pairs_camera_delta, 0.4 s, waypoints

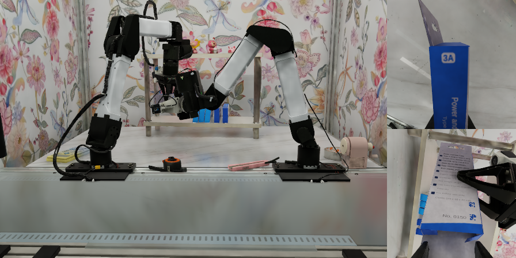R -38 -94 1312, -16 -10 98, -16 -98 -13, 45. L -91 -115 1395, -6 96 27, 82 -11 56, 21. Camera 333, -1 -98 -19

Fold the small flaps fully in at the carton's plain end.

R: position x=-1 y=+1 z=+0 rotation rx=-0.4 ry=-0.3 rz=+2.3 grip=-6 | L: position x=+4 y=+0 z=-2 rotation rx=+0.0 ry=+1.8 rz=+0.3 grip=-2
